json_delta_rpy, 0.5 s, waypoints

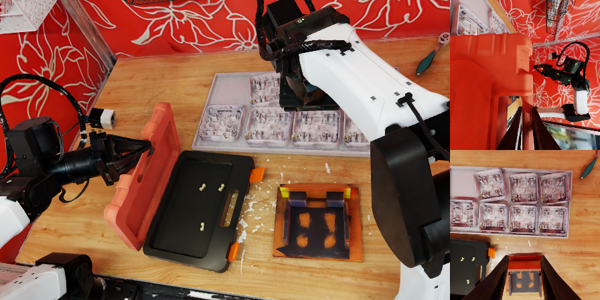R 370 -135 185, 40 0 -92, 1 -100 0, 49. L 242 170 211, 49 -83 -26, -2 -31 95, 16. Camera -92 -191 705, 53 32 -79, 19 -95 -26

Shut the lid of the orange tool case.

{"right": {"grip": 0.54}, "left": {"position": {"x": -0.1, "y": -66.1, "z": -43.9}, "rotation": {"roll": 27.0, "pitch": -2.8, "yaw": 3.5}, "grip": 0.16}}
